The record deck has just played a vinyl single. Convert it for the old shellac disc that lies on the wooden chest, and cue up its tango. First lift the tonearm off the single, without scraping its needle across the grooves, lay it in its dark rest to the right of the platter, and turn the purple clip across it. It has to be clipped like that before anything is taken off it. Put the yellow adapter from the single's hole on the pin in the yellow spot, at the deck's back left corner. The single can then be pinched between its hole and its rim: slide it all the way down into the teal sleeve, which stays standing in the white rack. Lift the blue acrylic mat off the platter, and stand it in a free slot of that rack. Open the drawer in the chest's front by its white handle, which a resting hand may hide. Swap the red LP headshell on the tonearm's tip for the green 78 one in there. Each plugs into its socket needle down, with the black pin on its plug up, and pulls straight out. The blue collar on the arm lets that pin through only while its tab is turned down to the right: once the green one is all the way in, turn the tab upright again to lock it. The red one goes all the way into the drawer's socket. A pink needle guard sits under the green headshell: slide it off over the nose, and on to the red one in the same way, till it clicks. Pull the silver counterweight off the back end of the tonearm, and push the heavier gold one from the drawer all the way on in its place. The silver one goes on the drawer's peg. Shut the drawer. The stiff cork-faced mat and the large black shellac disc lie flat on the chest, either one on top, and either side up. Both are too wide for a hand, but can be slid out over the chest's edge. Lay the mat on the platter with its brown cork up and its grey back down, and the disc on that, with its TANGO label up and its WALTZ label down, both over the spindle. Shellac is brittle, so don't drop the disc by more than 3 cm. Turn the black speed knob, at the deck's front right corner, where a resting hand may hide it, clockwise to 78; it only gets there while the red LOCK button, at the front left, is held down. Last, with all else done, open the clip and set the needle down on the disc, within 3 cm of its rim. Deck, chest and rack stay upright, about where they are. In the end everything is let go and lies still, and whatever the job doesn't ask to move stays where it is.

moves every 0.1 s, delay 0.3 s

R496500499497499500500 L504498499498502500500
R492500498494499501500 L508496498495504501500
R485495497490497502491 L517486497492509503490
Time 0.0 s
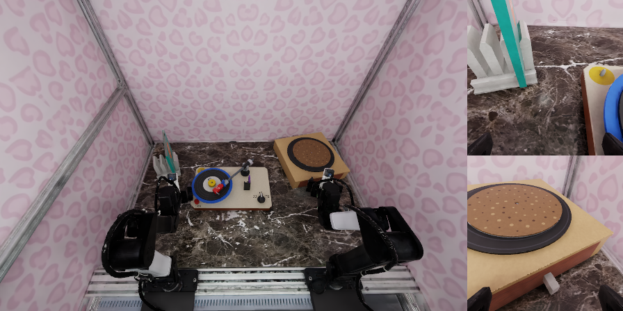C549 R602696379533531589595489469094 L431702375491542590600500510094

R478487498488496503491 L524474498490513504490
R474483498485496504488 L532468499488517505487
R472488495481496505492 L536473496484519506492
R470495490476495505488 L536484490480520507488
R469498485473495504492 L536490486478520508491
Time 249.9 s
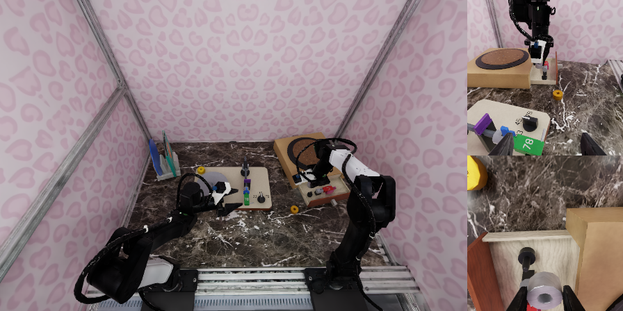C549 R588703376494600506479493597031 L503674344595514527527501404058

R510512484493500494500
R510510484493500494500
R510509483493500494500
R510509483493500494500
R510510482493500494500
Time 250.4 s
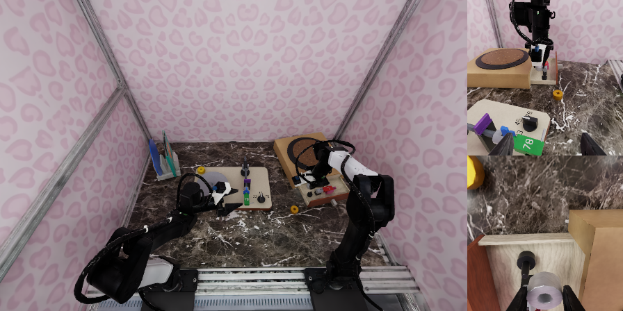C549 R588705376494600506478493597031 L503674344595514527527501404058

R508508485494500495500
R506504489495500496500
R504501493497500498500
R502500495
R500500497
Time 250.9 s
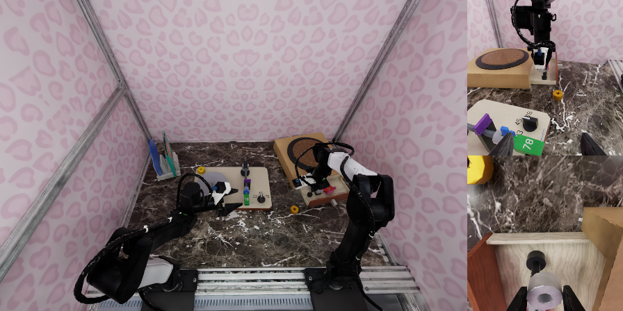C549 R590708373498600503478497598031 L503674344595514527527501404058

R499500498
hold
hold
hold
R500501500
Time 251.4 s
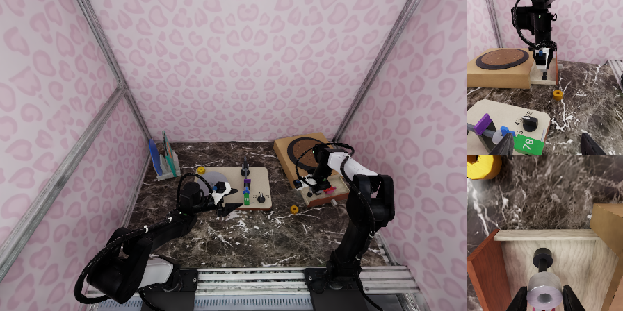C549 R591708372500600501478499598031 L503674344595514527527501404058

R501501499
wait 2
R500502502500501500500
R500504502499501500500
R500507502
R500508502498500500500
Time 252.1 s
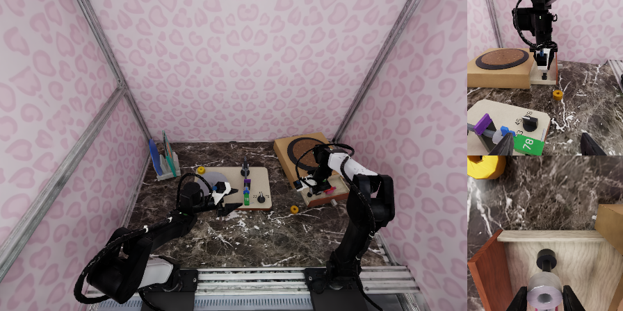C549 R591708371500600499478501598031 L503674344595514527527501404058

R500509503
R500510503
R501508502
R501508502501501500500
R501508502502501500500
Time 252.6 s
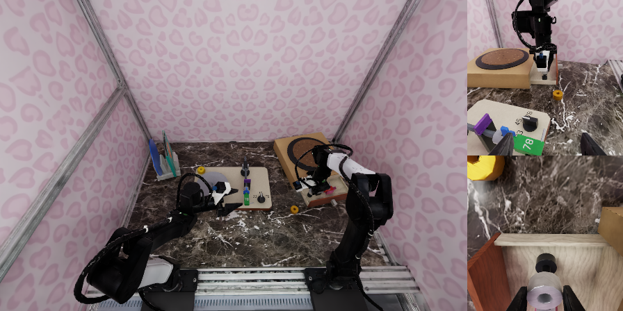C549 R591711371499600498478502598031 L503674344595514527527501404058

R501509502503501499500
R501509503504501499500
R501505503503501499500
R501501503503501500500
R501500503
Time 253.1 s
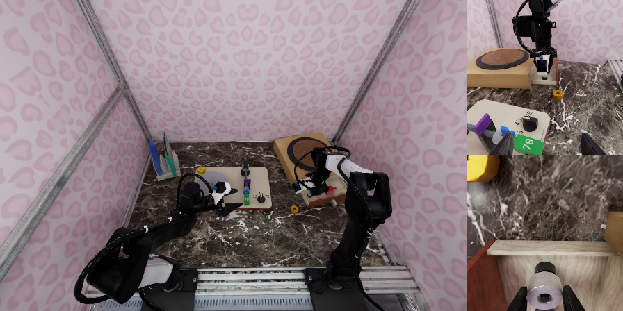C549 R591714371499600498478502598031 L503674344595514527527501404058

R501500503
R501500503
R501501503
R501500503
R501500503
R501500503
R501500503
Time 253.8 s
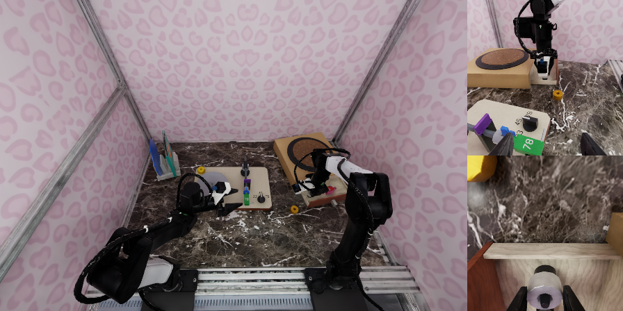C549 R591715370499600499478501598031 L503674344595514527527501404058

R501500502
R500500501
R499500500500500500500
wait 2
R500500500500500500515
R500500500500500500515
R499500500499500500510
R499499499
R499499498
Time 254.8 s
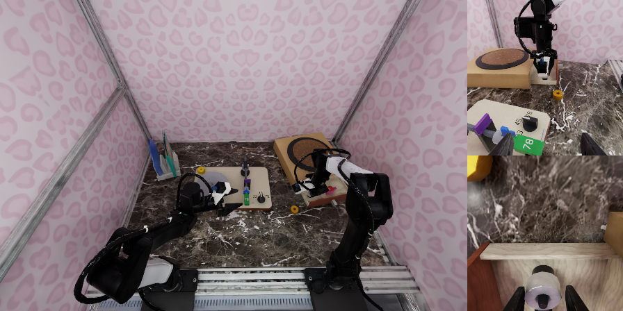C549 R591715371499600501478499598040 L503674344595514527527501404058

R499499498
R499492498
R500486498
R500473499
R500462498
R490458491500505500500
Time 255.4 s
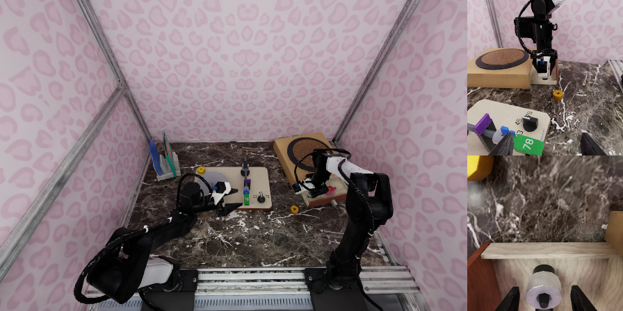C549 R591715371499600500478500598045 L503674344595514527527501404058

R481458482501511500500
R471471472501517500506
R465485468501521500506
R475497473500518500500
R477506476500519500500
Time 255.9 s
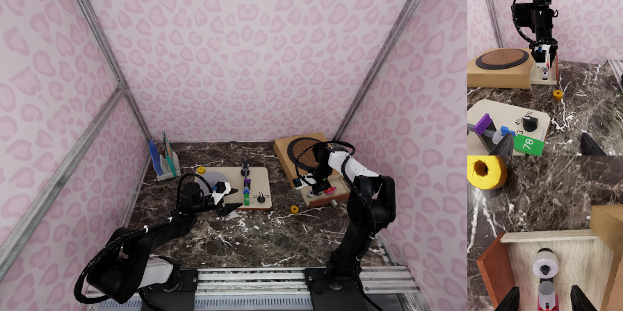C549 R588704370499600500484500599046 L503674344595514527527501404058

R477509481502520499500
R477508484503518500500
R478507489504516500500
R483507494505515501500
R485508494505513501500
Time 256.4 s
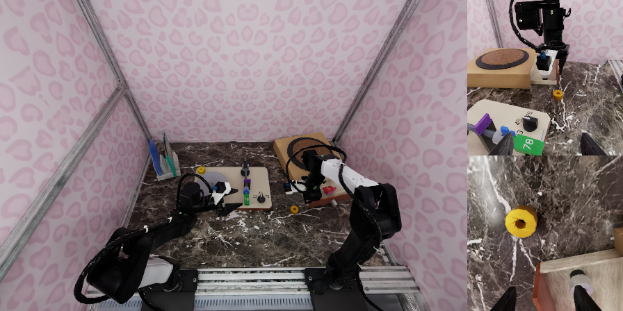C549 R577705358500600497505503600050 L503674344595514527527501404058

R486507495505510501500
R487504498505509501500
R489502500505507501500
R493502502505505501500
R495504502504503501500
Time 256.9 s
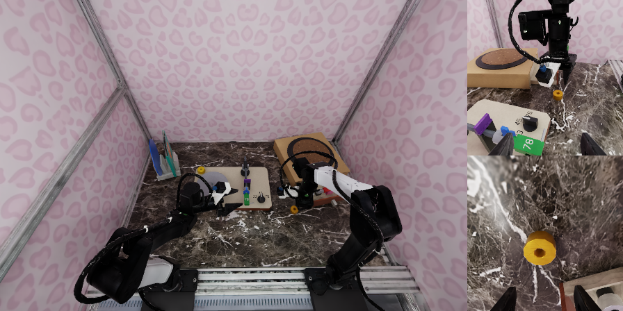C549 R571710353501600497520503598050 L503674344595514527527501404058

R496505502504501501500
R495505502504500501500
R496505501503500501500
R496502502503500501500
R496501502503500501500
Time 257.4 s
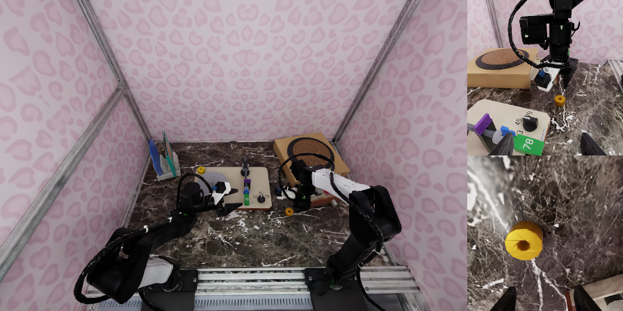C549 R570712352501600498526502597050 L503674344595514527527501404058

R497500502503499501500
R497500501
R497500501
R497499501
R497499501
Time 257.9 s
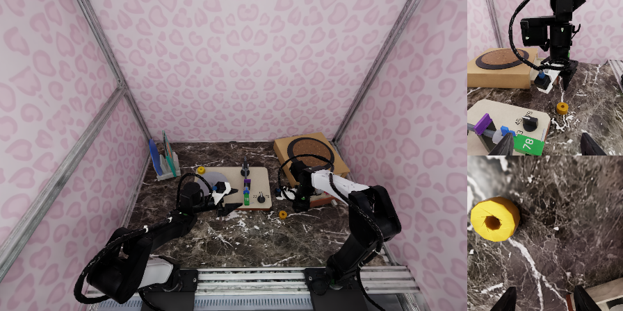C549 R570713352501600499526501596050 L503674344595514527527501404058

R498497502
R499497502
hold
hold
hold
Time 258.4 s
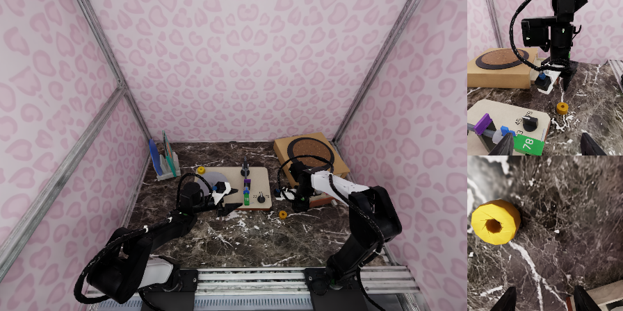C549 R569713352501600501526499597050 L503674344595514527527501404058

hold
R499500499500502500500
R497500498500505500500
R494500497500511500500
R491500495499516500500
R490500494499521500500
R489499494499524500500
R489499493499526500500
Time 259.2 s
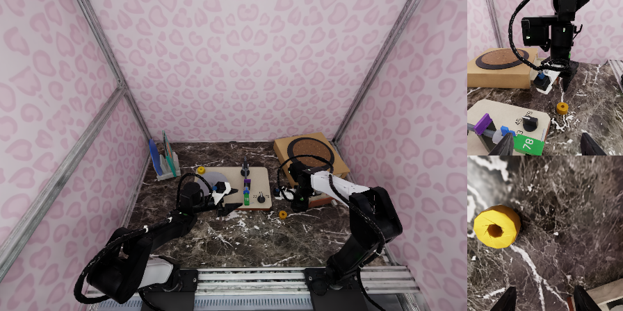C549 R568713352500600501530499595050 L503674344595514527527501404058

R489499493499527500500
R489499492499528500500
R489499492499528500500
R489498492499529500500
R490499491499529500500
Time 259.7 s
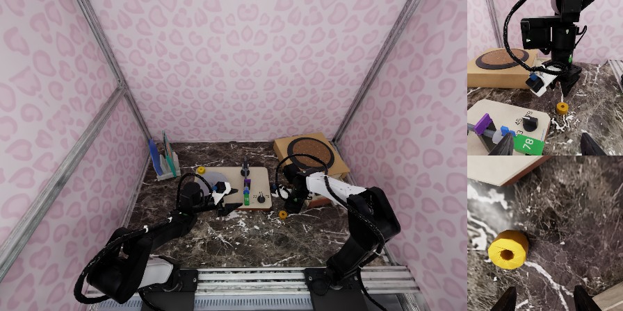C549 R562713350500600501553499585050 L503674344595514527527501404058

R490499492499528500500
R491499492499526500500
R494499494499521500500
R495499494499520500500
R495499494499519500500
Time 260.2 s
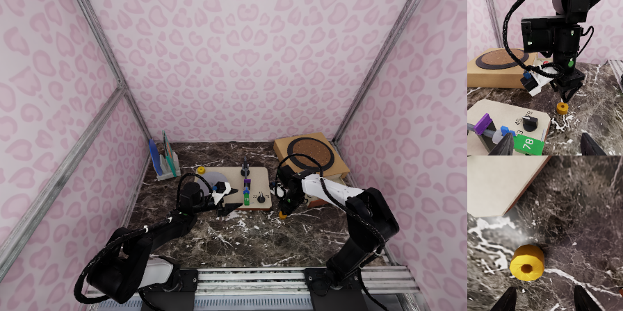C549 R557712348500600502576499564050 L503674344595514527527501404058

R495499494499517500500
R496501495499514500500
R497504496499512500500
R499503497499508499500
R499503498499505500500
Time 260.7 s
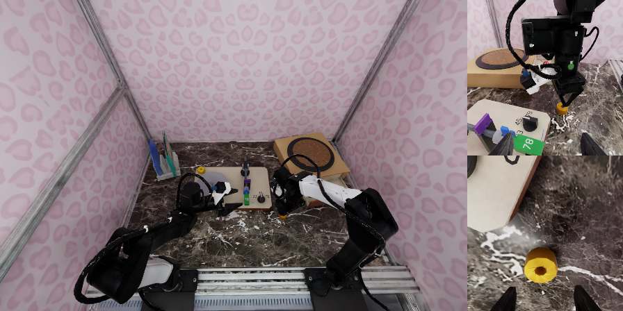C549 R554712346500600502588499547050 L503674344595514527527501404058

R500502499499503500500
hold
hold
hold
hold
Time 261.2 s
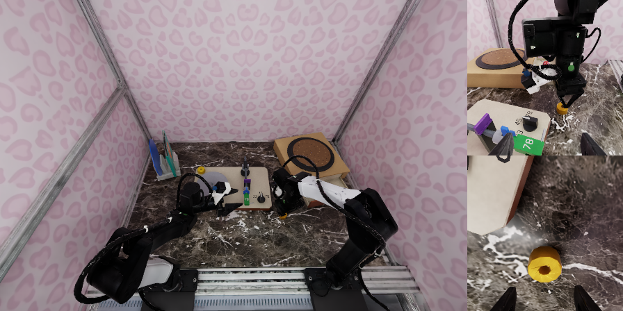C549 R554712345500600501591499541050 L503674344595514527527501404058

hold
hold
hold
hold
hold
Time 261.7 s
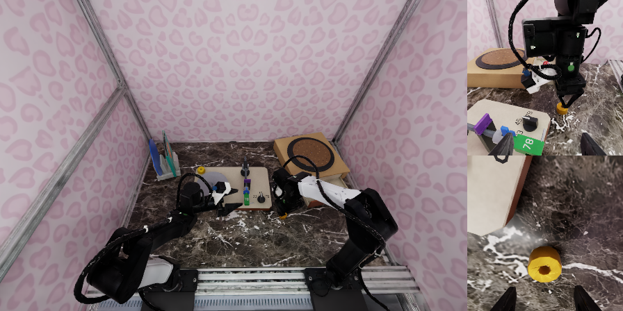C549 R554712345500600501592499540050 L503674344595514527527501404058

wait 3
R500507500
R500512501
R500511501
R499510503
R498508504
R498509504
R498508503
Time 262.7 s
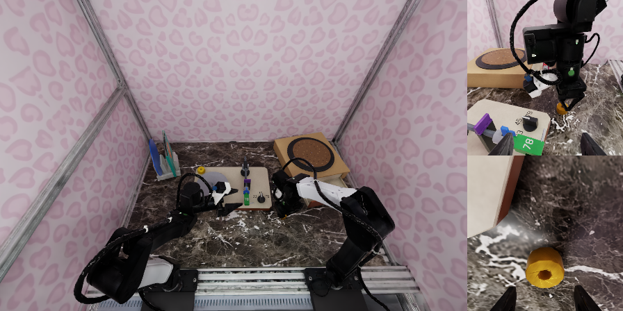C549 R554716344501600498592499540050 L503674344595514527527501404058

R498507504
R498507504
R498508503
R498506502
R498503503
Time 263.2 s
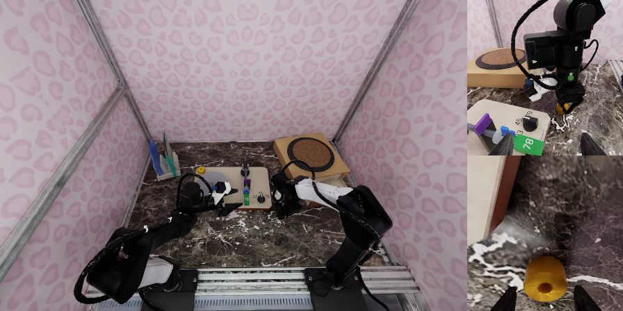C549 R554719344501600499592499540050 L503674344595514527527501404058

R498500504
R499499503
R499499503501500500495
R499499503501499500495
R499499502501500500490
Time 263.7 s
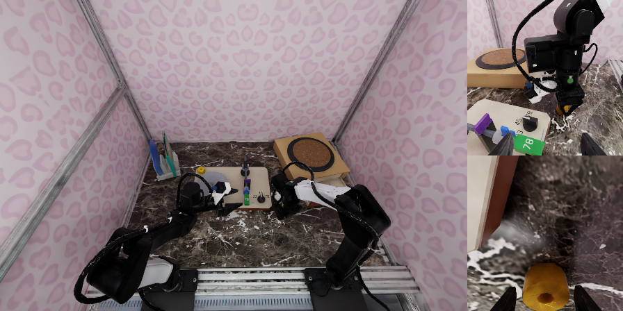C549 R554721344501600499592499540050 L503674344595514527527501404058

R499499502501500500490
R500499502500500500490
R500499502500500500490
R500499502500500500490
R499499502500499500495
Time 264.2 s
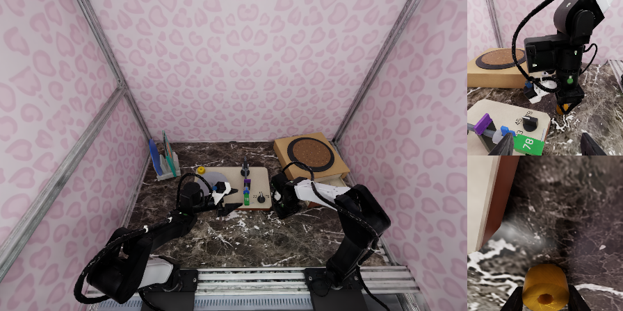C549 R554721344501600499592499540037 L503674344595514527527501404058

R499499502500499500495
R499499502501500500495
R499499501501500500505
hold
hold
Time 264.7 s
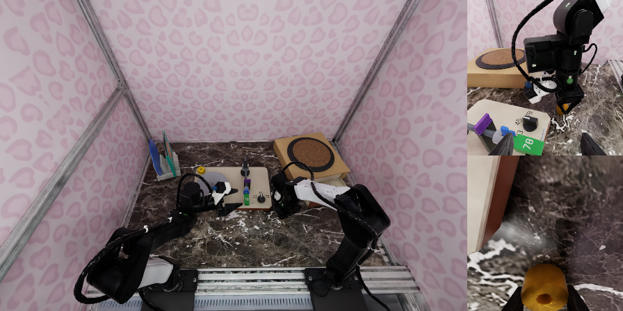C549 R554721345501600499592499540036 L503674344595514527527501404058

hold
R500495501
R500490502
R500484502
R499479503
R500473500
R500467497500499501500
R492457496498500507500
R483449496496501513500
R473451495493502519500
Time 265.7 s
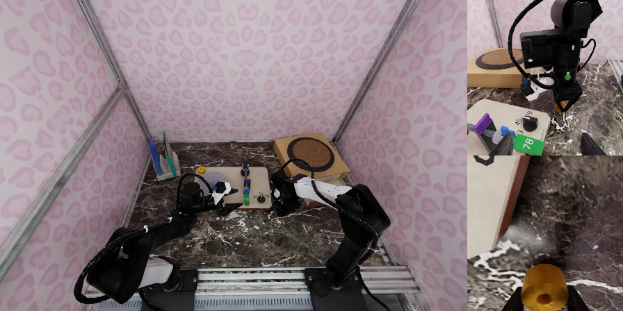C549 R553717346501600500592499540036 L503674344595514527527501404058

R468456493491502523500
R466462490489503525500
R464464490488503526500
R462463491489503527500
R460463493489503527500
